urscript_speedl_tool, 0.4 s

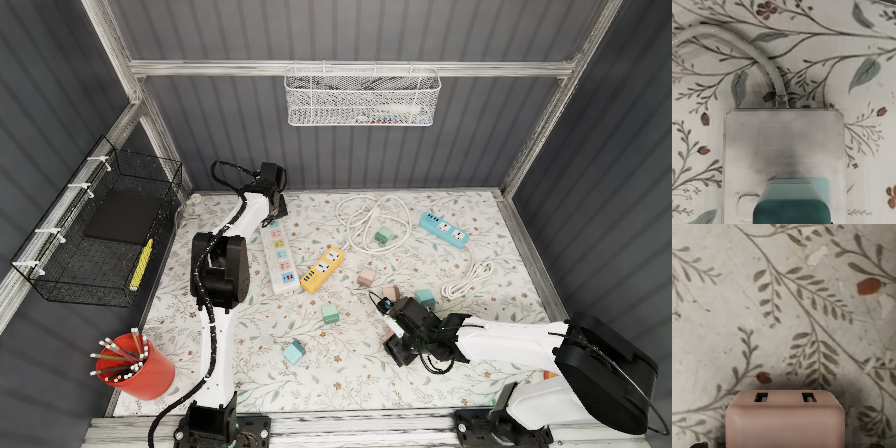R 158 854 314, -26 91 32, 76 -1 65, 66. L -208 781 689, -18 83 53, 95 0 31, 26. Camera 874, 0 77 64, 100 0 0

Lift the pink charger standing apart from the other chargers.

speedl(in_tool([0.000, 0.000, 0.000, 0.01, 0.00, 0.00]), a=5) # right
rq_move(246) # right
speedl(in_tool([-0.023, 0.000, 0.027, 0.01, -0.07, 0.01]), a=5) # left
rq_move(255) # left
